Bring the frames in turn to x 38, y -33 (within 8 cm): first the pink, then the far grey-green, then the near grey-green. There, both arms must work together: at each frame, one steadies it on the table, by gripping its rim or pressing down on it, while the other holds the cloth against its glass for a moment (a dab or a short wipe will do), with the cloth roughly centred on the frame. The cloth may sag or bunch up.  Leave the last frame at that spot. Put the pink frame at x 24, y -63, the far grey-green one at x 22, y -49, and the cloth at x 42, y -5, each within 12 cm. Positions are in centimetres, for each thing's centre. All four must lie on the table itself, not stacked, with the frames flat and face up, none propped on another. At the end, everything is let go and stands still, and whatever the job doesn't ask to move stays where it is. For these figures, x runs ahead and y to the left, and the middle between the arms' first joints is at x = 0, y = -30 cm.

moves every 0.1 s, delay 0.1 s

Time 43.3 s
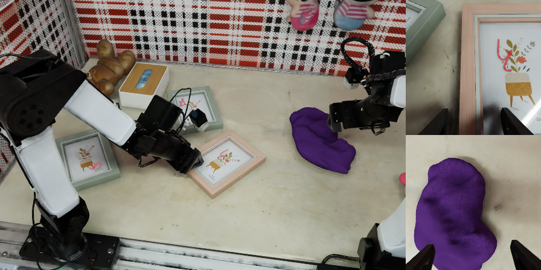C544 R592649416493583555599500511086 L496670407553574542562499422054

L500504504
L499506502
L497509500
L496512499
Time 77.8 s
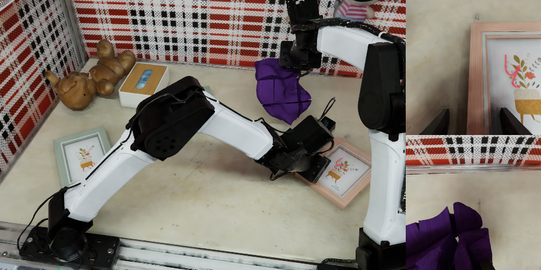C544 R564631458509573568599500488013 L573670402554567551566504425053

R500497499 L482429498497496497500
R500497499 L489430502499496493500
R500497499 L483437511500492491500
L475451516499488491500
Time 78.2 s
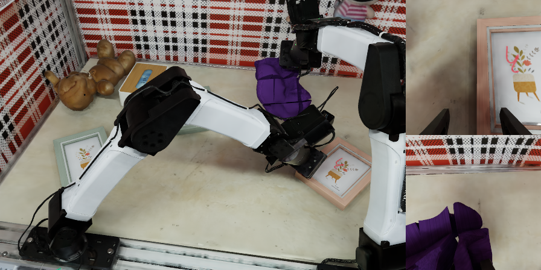C544 R564631458509572569599500488013 L567660400549570551567507426053

L465462521498484492500
R500502500 L461461527498482491500
R500503500 L463456529500481489500
R500503500 L465453528501481487500
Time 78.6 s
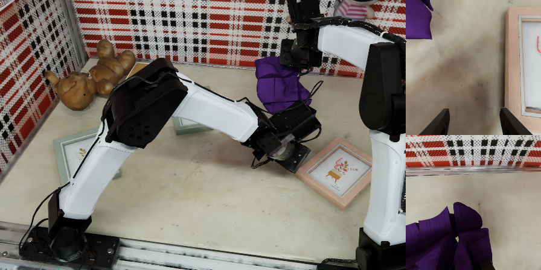C544 R564630458509572569599500488013 L553662405538574556576510435053

R500503500 L477454522501485487500
R500503500 L476457522501485487500
R500503500 L473460523501484488500
R500503500 L465462525501482489500
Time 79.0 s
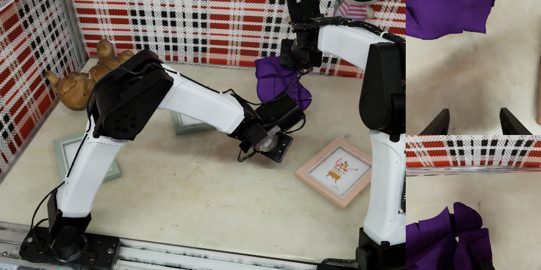C544 R564630458509572569599500488013 L543661411530574560583510446053

R500503500 L474460522501485488500
R500502500 L474460522501485488500
R500502500 L472461522502484488500
R500502500 L465463524501482489500
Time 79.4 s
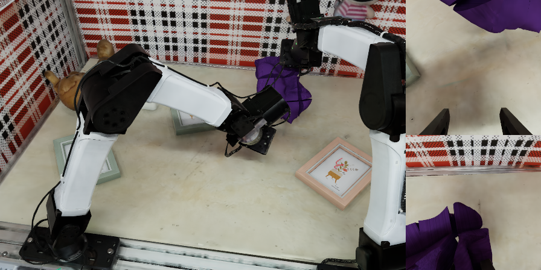C544 R564630458509572569599500488013 L532659416522574563590510457053

R500502500 L472464521502485489500
R500502500 L472464521502485489500
R500502500 L470465521502484489500
R500502500 L464466523502482489500
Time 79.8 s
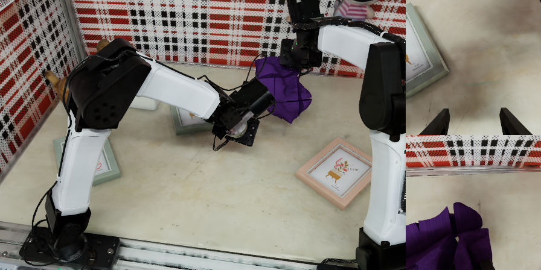C544 R564630458509572569599500488013 L521659422513575565595510469053

R500502500 L471466521503485489500
R500502500 L471467521503485489500
R500502500 L470468520503485489500
R500502500 L464468523503483490500
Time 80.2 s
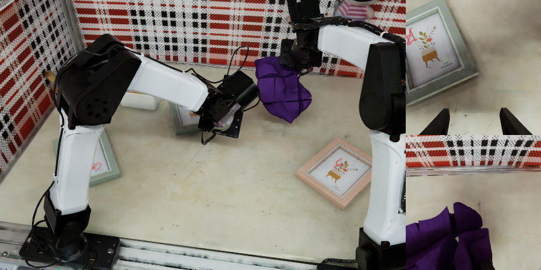C544 R564630458509572569599500488013 L511658427504576565598510482053

L471468520504485490500
R500502500 L471468520504485490500
R500502500 L469469520504484490500
R500502500 L462469522504482490500
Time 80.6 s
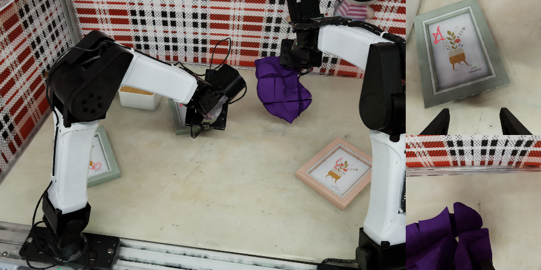C544 R564630458509572569599500488013 L500658432496576565599510494053

R500502500 L469469520504485490500
L472472517505486491500
L478475515505488491500
L478477515505488491500
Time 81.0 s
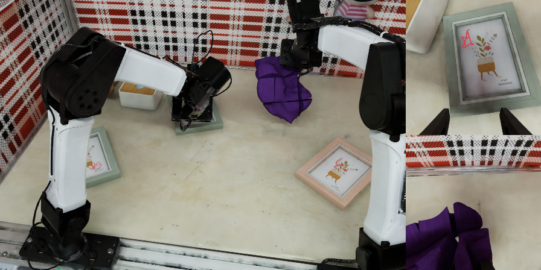C544 R564630458509572569599500487013 L490658437488577563599510507053

L479477515505488491500
L486476512506491491500
L492479509506493492500
L496483508506494492500
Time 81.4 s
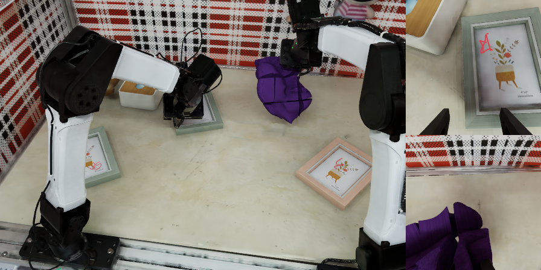C544 R564630458509572569599500487013 L484659439484577561599510514053

L498483509506494491500
L498484511507494491500
L498485511506495491500
L499486511506495492500
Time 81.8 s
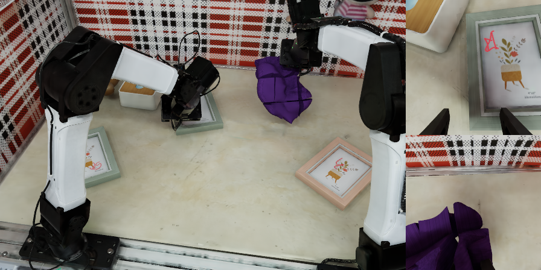C544 R564630458509572569599500487013 L482661440483577561598510515053

L501486510506495492500
L503488510506496492500
L503488509506496492500
L502487508505496492500
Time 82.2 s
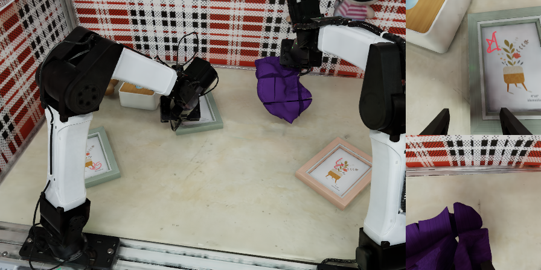C544 R564630458509572569599500487013 L482662440483577561598509516053

L503484509505496492500
L503483509506496492500
L503483509506496492500
L503483509505496492500
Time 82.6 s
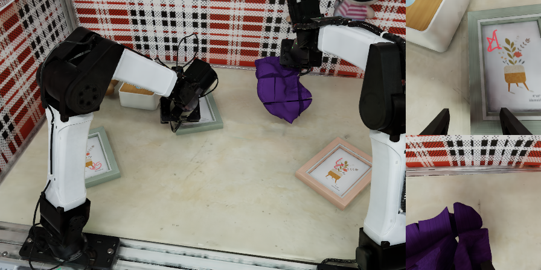C544 R564630458509572569599500487013 L482662440483577562598509516053

L503483508505496493500
L502483508505496493500
L502483508505496493500
L502483508505496493500
L502483508505496493500
L502483509505496493500
L503483508505497493500
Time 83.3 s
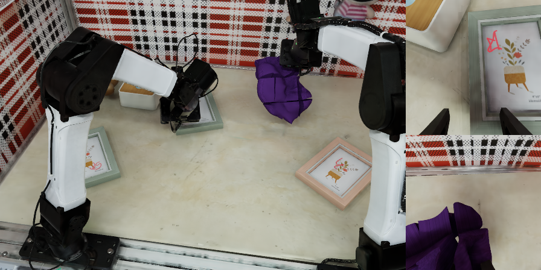C544 R564630458509572569599500487013 L482662440483577562598508518053

L503483507505498494500
L505484507505499494500
L504484506504499495500
L504484506504499495500
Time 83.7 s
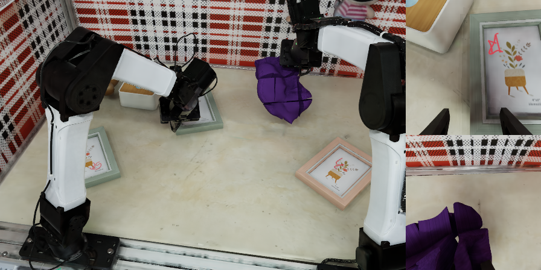C544 R564630458509572569599500487013 L482662441483576562598506519053

L503485505504499495500
L504485505504499495500
L504485505504499495500
L503485505503499496500
L503485505503499496500
L503485505503499496500
L503485505503499496500
L503485505503499496500
L503486505503499496500
L503488505503500496500
L503494505502500497500
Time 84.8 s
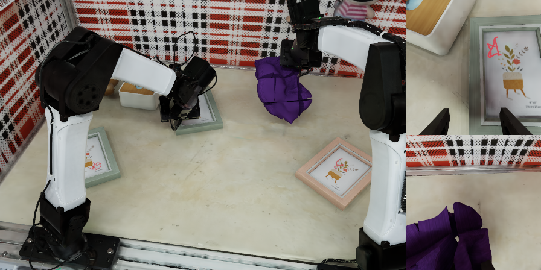C544 R564630458509572569599500487013 L482660442484576563598504520053

L502499505
L503501505
L504504506
L504507506
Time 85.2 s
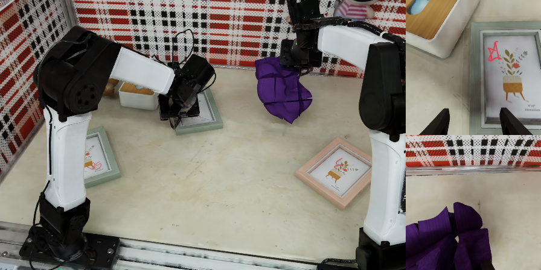C544 R564630458509572569599500487013 L481659443484575564598503521053

L504509506
L503512506
L503516505
L503517504
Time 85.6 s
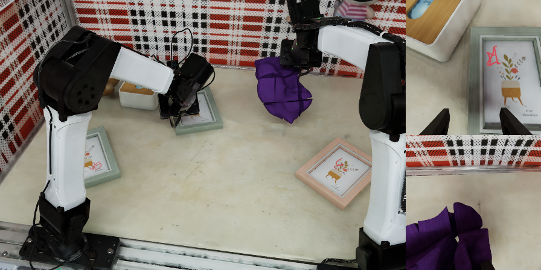C544 R564630458509572569599500487013 L481660444484574565598501522053

L504518504499503500500
L504518504499503500500
L503518503498503500500
L502521500497503501500
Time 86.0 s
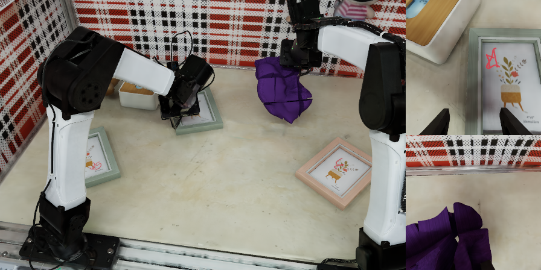C544 R564630458509572569599500487013 L482661446485574566597500522053

L502522499497503501500
L502522498497503501500
L502523496497503502500
L501524495497503502500
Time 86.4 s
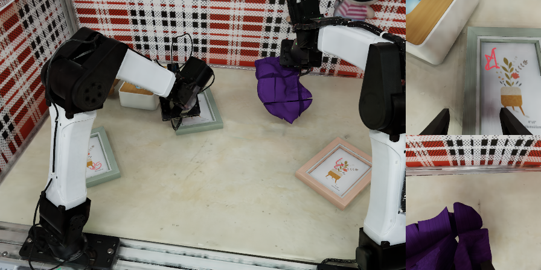C544 R564630458509572569599500487013 L482663447485574566597499522053

L500524494497503502500
L501524494497503502500
L501523494497503502500
L502522495497503502500
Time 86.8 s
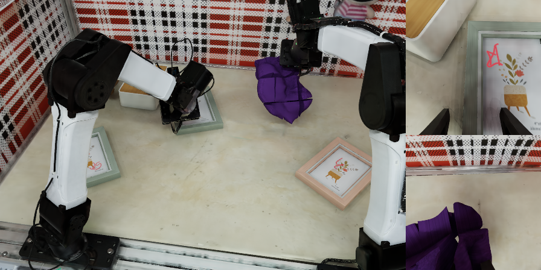C544 R564630458509572569599500487013 L482666447485574566597499522053

L502523494497503502500
L502524493497503502500
L501524493497503502500
L502524493497503502500
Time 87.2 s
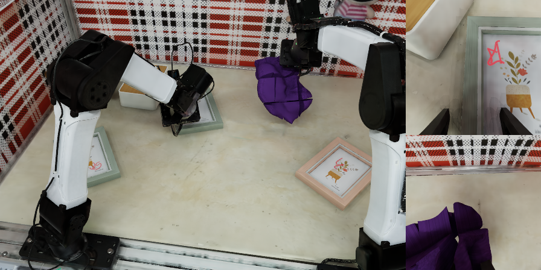C544 R564630458509572569599500487013 L482669446485574566597500522053

L502523493497503502500
L502523493497503502500
L502523492497503502500
L502526491497503502500
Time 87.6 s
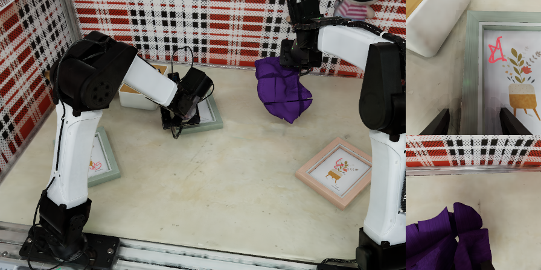C544 R564630458509572569599500487013 L482670447486573567597499522053

L501527490496503502500
L500500500500500500500
L500500500500500500500
hold
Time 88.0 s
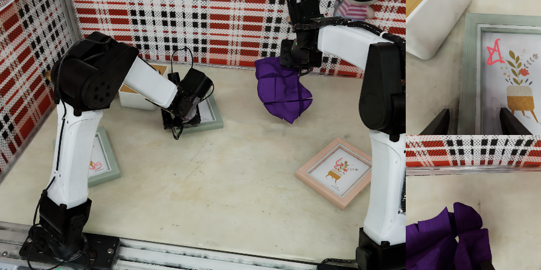C544 R564630458509572569599500487013 L482670448486572568597497523053

L502501498
L502501498500501500460
L502501498500501500460
L501501498499501501465
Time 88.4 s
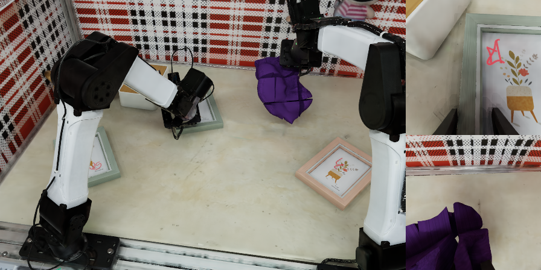C544 R564630458509572569599500487013 L482670448486572568597497523024

L501502498499501501477
L501502498499501501477
L502502498499501501477
L502502498
L502502498
L502502498
L501502498
L501502498
L501502498
L501502498
L501502498
L501502498
L501502498
L500502499
L500502499
L500502499
L499502499
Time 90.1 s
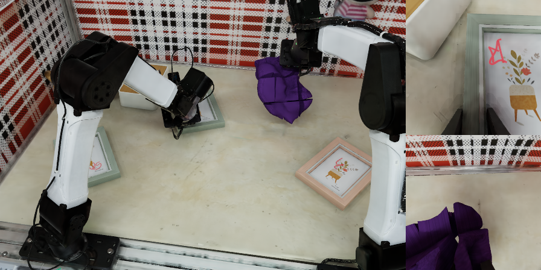C544 R564630458509572569599500487013 L482670448486572568597497523024

L499502499
L500502499
L500502499
L500502499
hold
L500502499
L500502499
L499502499
L499502499
hold
L499502499
R497502497498498501490 L499494499
R495504494497496503490 L500486499
R489509487495491506490 L502472496500501500490
R484513482493487509490 L504459493500502500490
R485513481493488509490 L505459494
R483510478492486510490 L518461489503506497490
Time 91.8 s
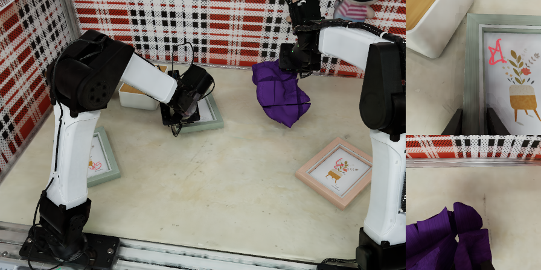C544 R561636456500577564600505495013 L481666445484575564598502522024

R481504476493484511490 L528466483505509495490
R482502476493485510490 L530472480505510495490
R482503474493485510490 L532478476505511495490
R481503474492484510490 L530485474504511495490
